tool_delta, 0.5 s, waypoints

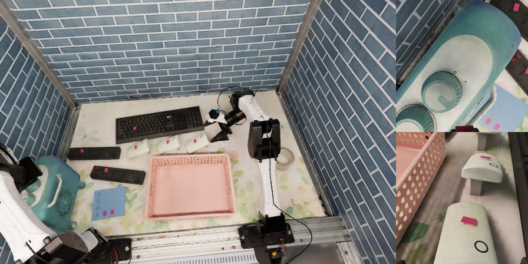R 43 805 551, -82 50 -28, -31 1 95, 87. L -521 621 256, -26 92 30, 73 -1 68, 11. Camera 904, -1 82 57, 100 1 0

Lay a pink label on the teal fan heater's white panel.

R500500500500500500501 L544508541500484501497
